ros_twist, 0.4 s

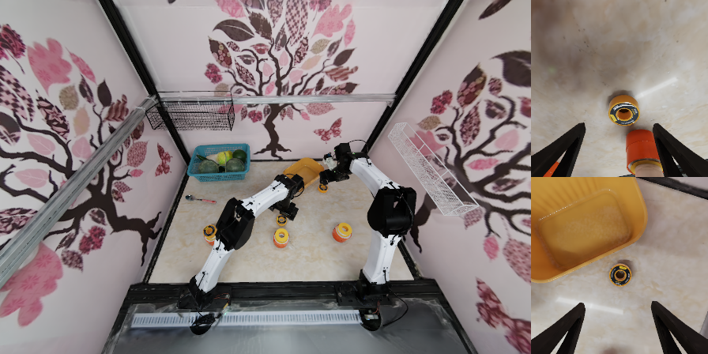R 487 -274 116, 33 6 -94, 24 -97 2, 87. L 324 -13 60, 3 1 -100, -51 -86 -2, 88. Camera -57 63 797, 64 0 -77, -1 -100 -1

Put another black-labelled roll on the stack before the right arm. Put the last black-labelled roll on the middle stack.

right_twist: {linear: {x: 0.048, y: 0.004, z: -0.120}, angular: {x: -0.02, y: 0.06, z: 0.06}}
right_gripper: {position: 0.088}
left_twist: {linear: {x: -0.001, y: -0.001, z: -0.003}, angular: {x: 0.00, y: -0.01, z: 0.01}}
left_gripper: {position: 0.088}
